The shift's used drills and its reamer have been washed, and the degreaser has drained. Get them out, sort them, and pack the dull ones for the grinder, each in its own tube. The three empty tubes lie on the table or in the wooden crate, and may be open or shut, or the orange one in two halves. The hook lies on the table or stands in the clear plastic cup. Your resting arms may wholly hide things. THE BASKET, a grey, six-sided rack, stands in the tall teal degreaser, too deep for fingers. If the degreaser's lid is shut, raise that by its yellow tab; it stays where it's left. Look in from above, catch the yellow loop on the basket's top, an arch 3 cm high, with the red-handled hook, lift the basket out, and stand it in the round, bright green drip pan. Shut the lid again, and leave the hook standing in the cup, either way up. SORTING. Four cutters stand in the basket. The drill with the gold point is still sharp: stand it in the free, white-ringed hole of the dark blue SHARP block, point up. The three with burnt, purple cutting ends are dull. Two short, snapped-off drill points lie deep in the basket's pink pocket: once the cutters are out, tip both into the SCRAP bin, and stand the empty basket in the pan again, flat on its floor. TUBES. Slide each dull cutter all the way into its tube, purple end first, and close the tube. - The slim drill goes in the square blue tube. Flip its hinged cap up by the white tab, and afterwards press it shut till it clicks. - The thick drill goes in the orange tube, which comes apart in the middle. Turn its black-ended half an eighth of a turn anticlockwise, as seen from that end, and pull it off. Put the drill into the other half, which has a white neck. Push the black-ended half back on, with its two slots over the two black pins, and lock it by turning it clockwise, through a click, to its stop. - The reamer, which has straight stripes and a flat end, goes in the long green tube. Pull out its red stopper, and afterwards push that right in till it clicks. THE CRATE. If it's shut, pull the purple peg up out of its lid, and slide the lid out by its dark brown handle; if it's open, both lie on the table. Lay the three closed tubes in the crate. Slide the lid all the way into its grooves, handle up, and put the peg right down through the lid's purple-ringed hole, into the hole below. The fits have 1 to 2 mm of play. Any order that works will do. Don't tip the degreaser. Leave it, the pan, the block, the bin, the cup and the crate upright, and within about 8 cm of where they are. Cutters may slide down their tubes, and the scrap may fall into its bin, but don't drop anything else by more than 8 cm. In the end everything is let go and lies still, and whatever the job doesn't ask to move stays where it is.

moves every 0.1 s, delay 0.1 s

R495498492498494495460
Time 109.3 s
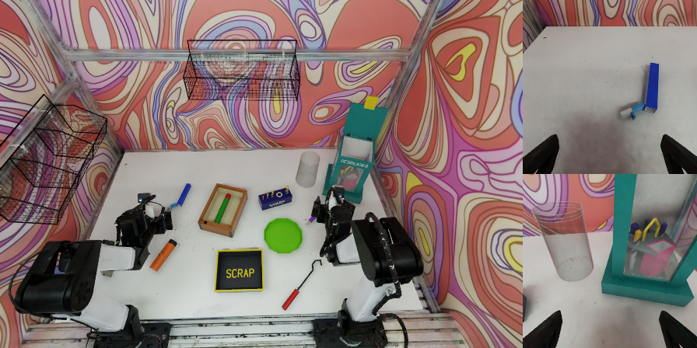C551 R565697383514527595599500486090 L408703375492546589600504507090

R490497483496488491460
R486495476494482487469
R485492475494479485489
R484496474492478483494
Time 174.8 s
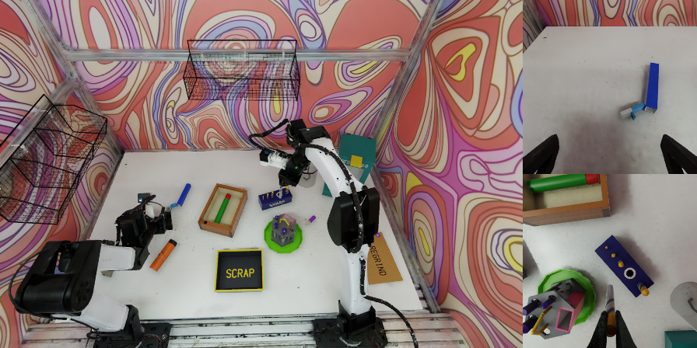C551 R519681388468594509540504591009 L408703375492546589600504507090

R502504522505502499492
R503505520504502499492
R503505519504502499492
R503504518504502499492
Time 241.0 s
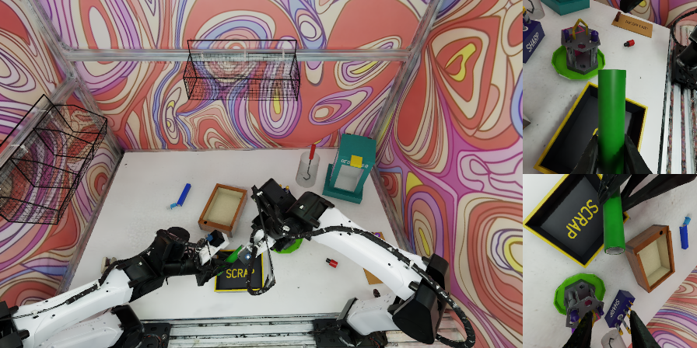C551 R505669334463589527438455565036 L480687322582552525537485408020

R535521491488516514500
R519512496491511512500
R516509499493512513500
R517509499493513515500
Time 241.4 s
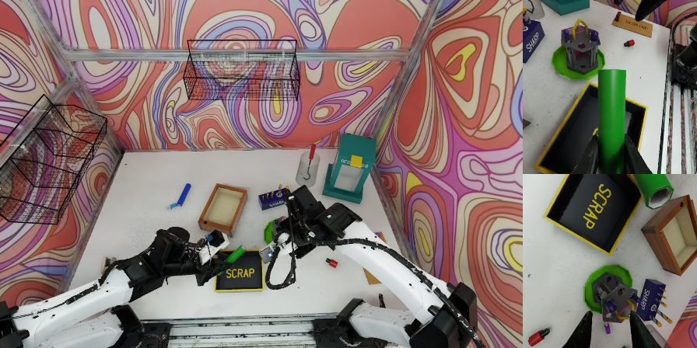C551 R517678332460588523456459580036 L480687322582552525537485408020

R515508498494511512500
R518509498493512513500
R519510499493513515500
R516509498494511513500
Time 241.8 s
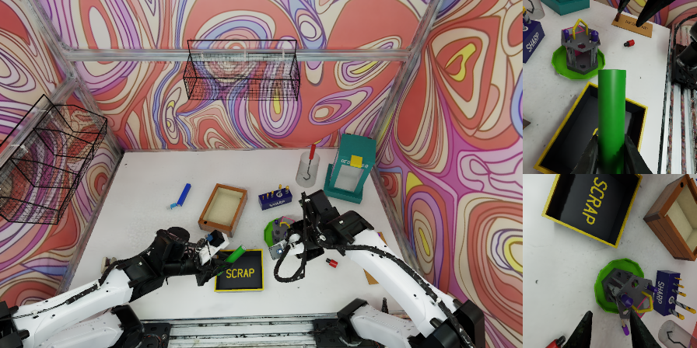C551 R525683332456587524471461588036 L480687322582552525537485408020

R518509497494511513500
R517509498494512515500
R515508499494510512500
R517510498494510512500
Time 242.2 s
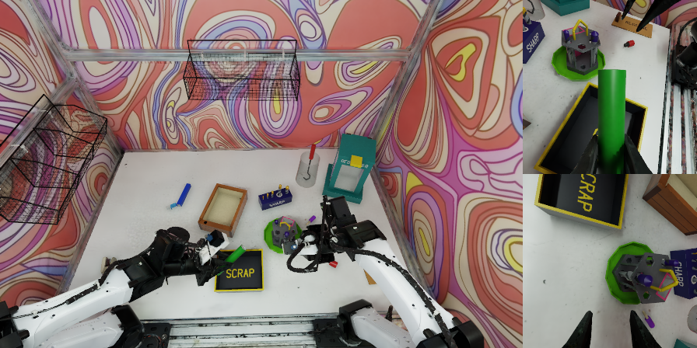C551 R534689332453584525492467594036 L480687322582552525537485408020

R518510498494511514500
R515509497495508512500
R517511496495509513500
R518511497495509514500
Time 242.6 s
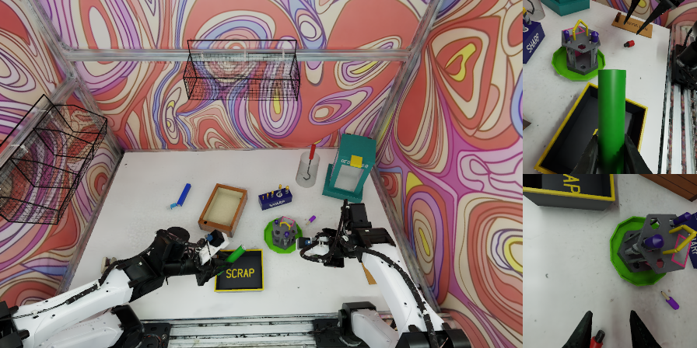C551 R541693332449582526507473596036 L480687322582552525537485408020

R515509497496508512500
R516511496495508512500
R517512496495509514500
R515509497496508512500
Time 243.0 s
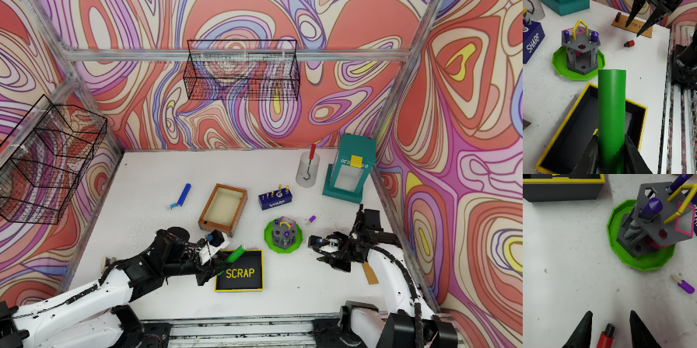C551 R550699332446579529525482595036 L480687322582552525537485408020

R514509497497508512500
R511507498498506511500
R514508498497509511500
R508504498499505509500
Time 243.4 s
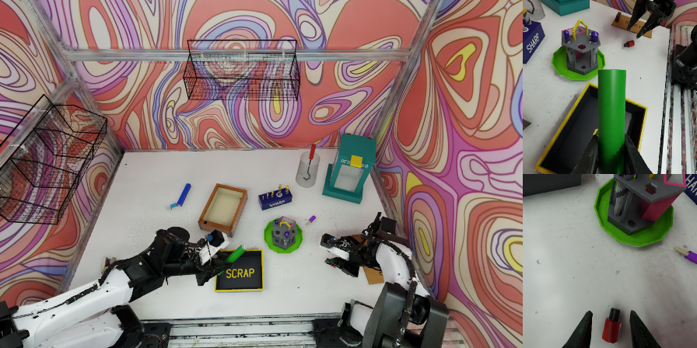C551 R557705331443577530539493592036 L480687322582552525537485408020

R505502499500504508500
R504501499500503508500
R505502499499504508500
R504501498500504508500
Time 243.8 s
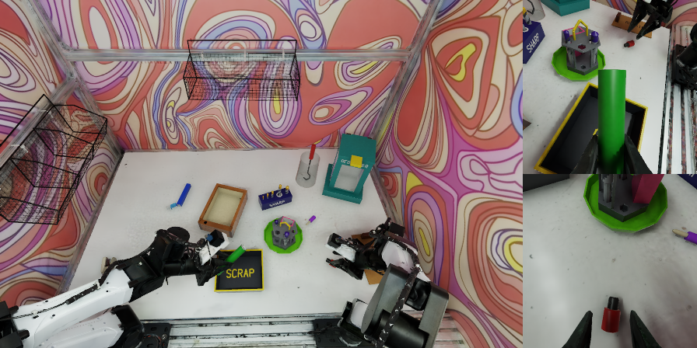C551 R561707331442575532545497589036 L480687322582552525537485408020

R502500499500503507500
R502499499500503507500
R501500499500503507500
R502499499500504507500
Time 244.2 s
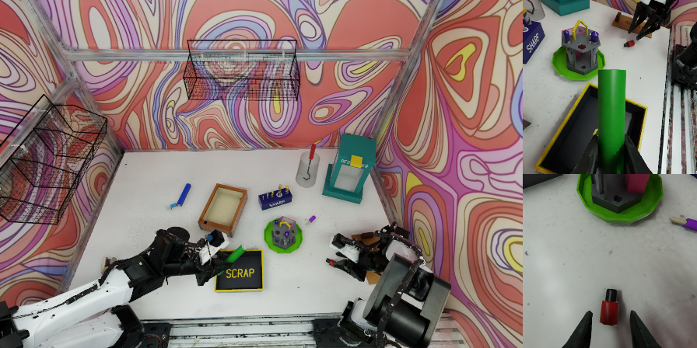C551 R563709331441574532548500588036 L480687322582552525537485408020

R500498500501503506500
R497496499501501506500
R495495499502500505500
R495495499502500505500
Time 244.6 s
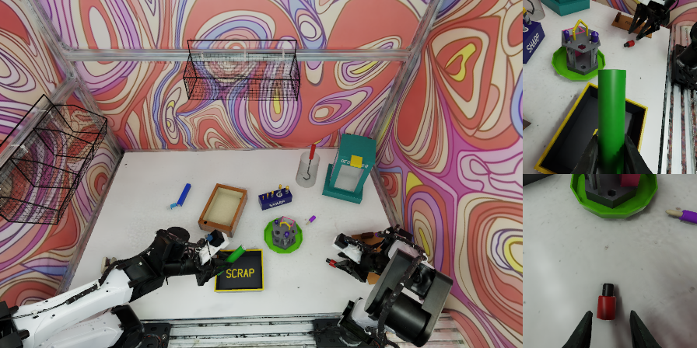C551 R564709331441574533550500587036 L480687322582552525537485408020

R495495499501500505500
R495495499501500505500
R495495499501500505500
R496496498500500504500
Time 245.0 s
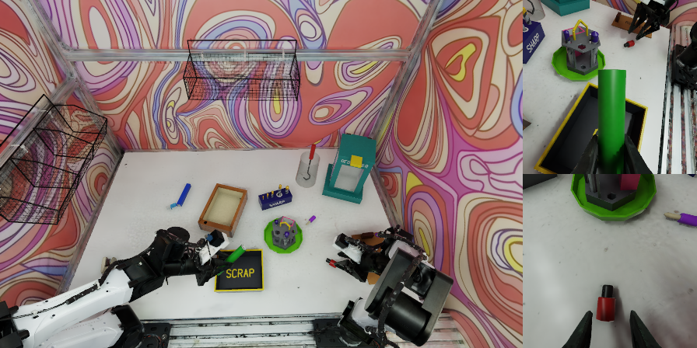C551 R563709331440572535550500587036 L480687322582552525537485408020

R497497498
R498499498
hold
hold
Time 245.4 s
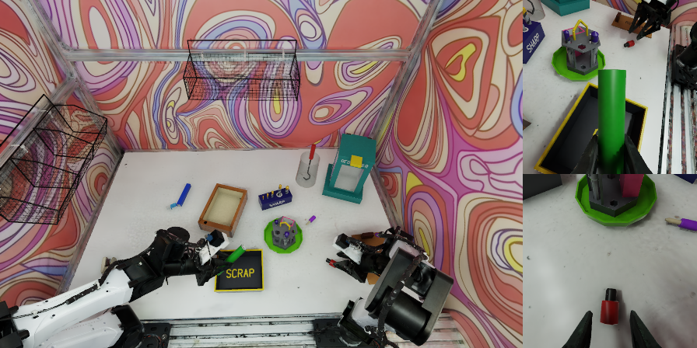C551 R562708330438570535550501587036 L480687322582552525537485408020

hold
hold
R501507501500503499500
R501513501500505499500
R501517501500506499500
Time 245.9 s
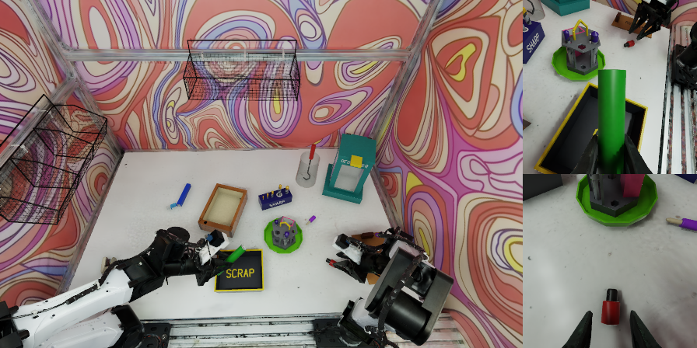C551 R562709330438570535551502586036 L480687322582552525537485408020

R502514503501506499500
R504512506502504498500
R505511506502503498500
R504511505
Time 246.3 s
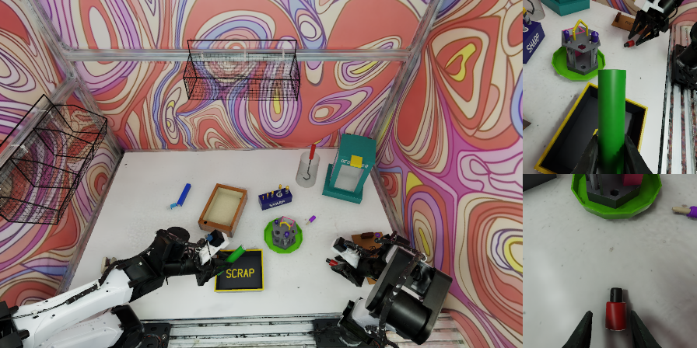C551 R562714330439571536553503584036 L480687322582552525537485408020

R503511504
R503511504
R503510504
R503506504
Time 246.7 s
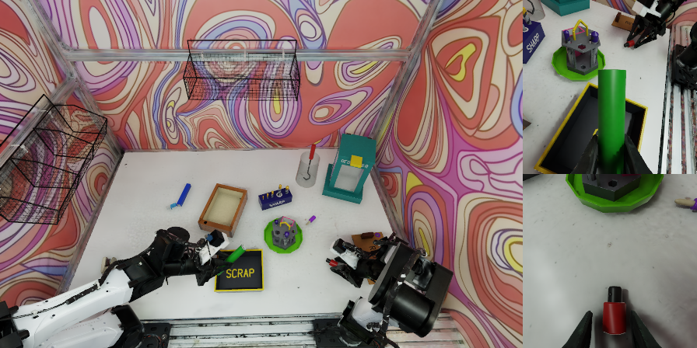C551 R562716330439571536554503584036 L480687322582552525537485408020

R503504504
R502502503
R501502502
R501502502
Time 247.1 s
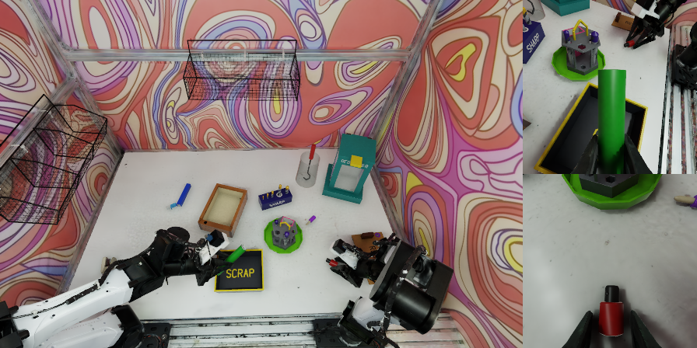C551 R562717330440571537554501584036 L480687322582552525537485408020

R501501502
R501501502500501500464
R501501501500501500464
R500500501500500500482
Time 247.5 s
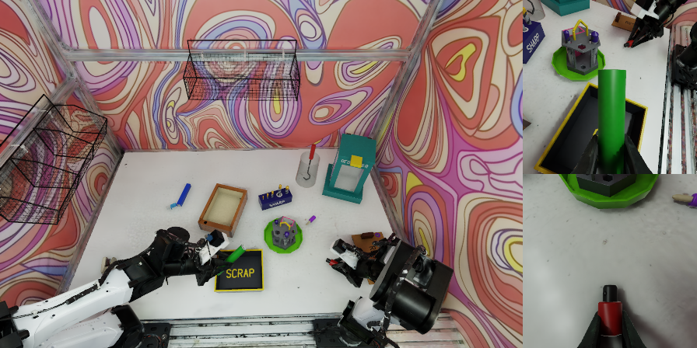C551 R563717331441571538555501584019 L480687322582552525537485408020

R500500500500500500482
R500500500500500500482
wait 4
R497481500501498499490
R494461500502496498490
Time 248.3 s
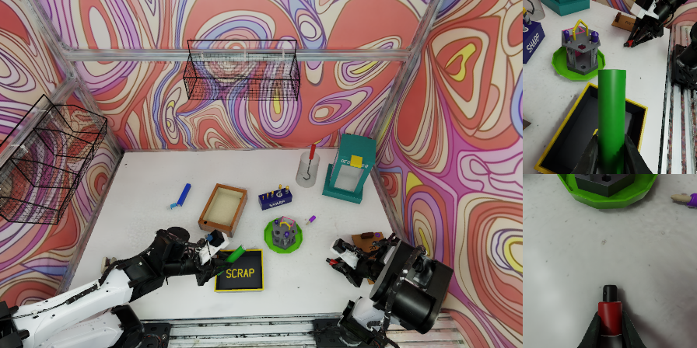C551 R562717331440571538555501584019 L480687322582552525537485408020

R482454501505490494490
R471458501507485492490
R461470495504481491490
R462476494503482490490
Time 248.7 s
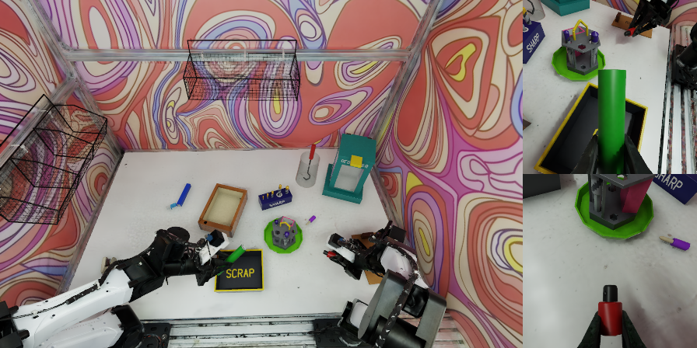C551 R553702332440571535538487592019 L480687322582552525537485408020

R467476498505483487490
R469475502508484486490
R471475504509484485490
R472475506510485485490
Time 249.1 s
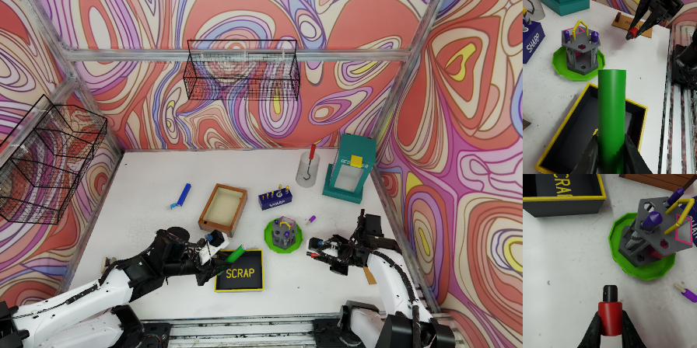C551 R541696330440575528516477596019 L480687322582552525537485408020

R472474508511485484490
R472473509513486484490
R472472510514486484490
R473472511514486485490
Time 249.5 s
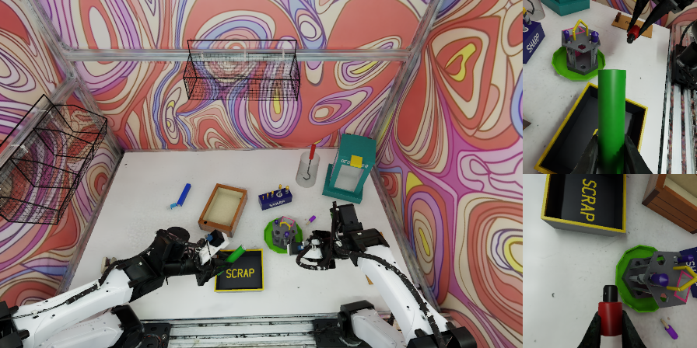C551 R529689329444580521490468594019 L480687322582552525537485408020

R473472512514486485490
R472472512515485485490
R471471512516484485490
R471470512517483485490
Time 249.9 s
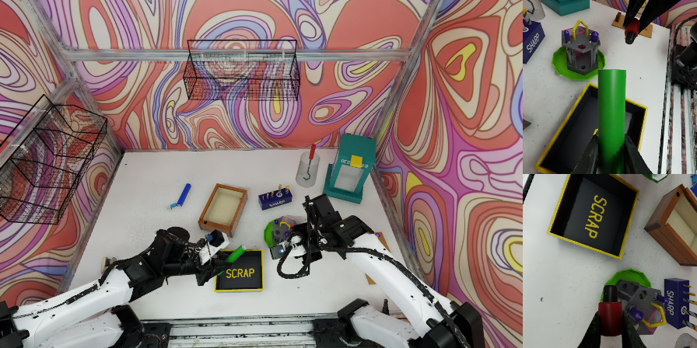C551 R516681330451585518464461585019 L480687322582552525537485408020

R471470512517483485490
R470470511517482485490
R470471510517481486490
R470472509517481486490
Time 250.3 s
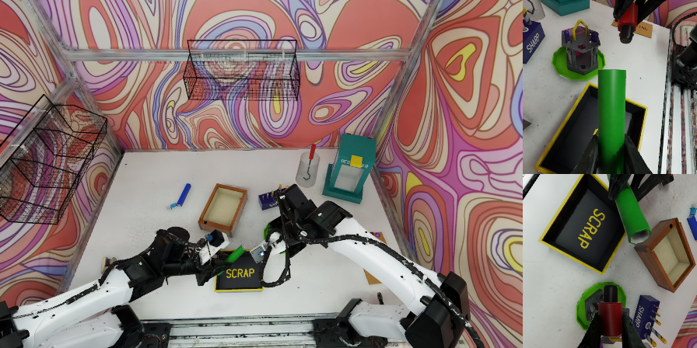C551 R505674331456588518444458572019 L480687322582552525537485408020

R479482507514487489490
R488490505511492492490
R496497504508497495490
R495496504507498497490
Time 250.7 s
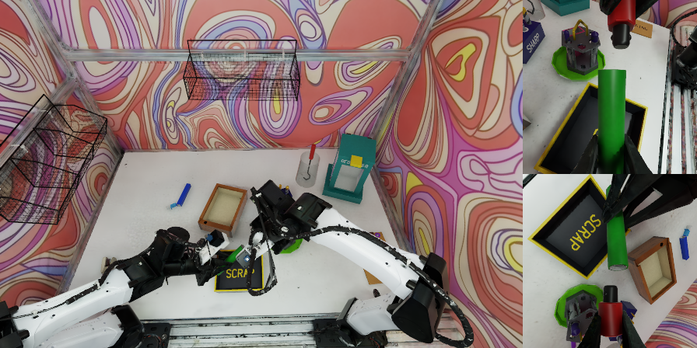C551 R499671331462590520433458561019 L480687322582552525537485408020

R492496504507498498490
R491496504507498499490
R490495505507499500490
R492493507507500500490
